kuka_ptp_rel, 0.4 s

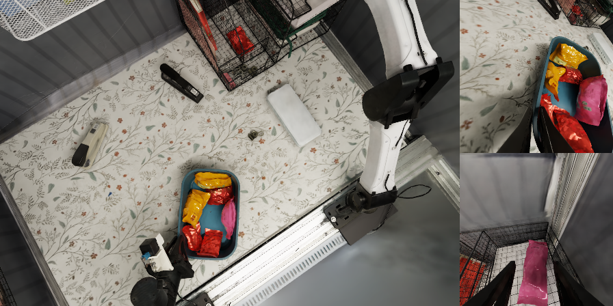R joints -20 137 143 -26 -7 -3, 646 -507 301, 92 -19 -35, -21 -98 0, 54. L joints -24 35 12 -19 10 -13, 197 183 68, 58 -47 -66, -35 -88 32, 9. Camera 231 -6 774, 13 -9 -99, -55 -84 0

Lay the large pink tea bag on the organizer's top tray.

R: PTP_REL {A1 -0.49, A2 -2.83, A3 0.79, A4 -1.04, A5 -0.92, A6 -0.47}
R: GRIP(55.0)
L: GRIP(5.3)
